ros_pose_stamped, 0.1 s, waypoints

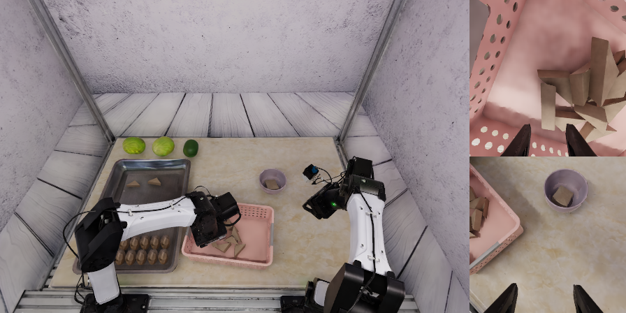R 266 -312 190, 43 37 -82, 64 -77 -1, 54. L 199 16 61, 11 -3 -99, 39 -92 7, 33. Camera -166 -79 887, 67 2 -74, 1 -100 -2
right_pose: {position: {x: 0.2663, y: -0.3118, z: 0.1905}, orientation: {x: -0.898, y: -0.325, z: -0.279, w: 0.104}}
right_gripper: {position: 0.0542}
left_pose: {position: {x: 0.1987, y: 0.0155, z: 0.0613}, orientation: {x: 0.978, y: 0.203, z: 0.050, w: 0.023}}
left_gripper: {position: 0.0326}

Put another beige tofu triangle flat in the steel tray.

right_pose: {position: {x: 0.2662, y: -0.3119, z: 0.1912}, orientation: {x: -0.898, y: -0.325, z: -0.278, w: 0.103}}
right_gripper: {position: 0.0554}
left_pose: {position: {x: 0.1985, y: 0.0149, z: 0.0636}, orientation: {x: 0.977, y: 0.203, z: 0.052, w: 0.022}}
left_gripper: {position: 0.0318}
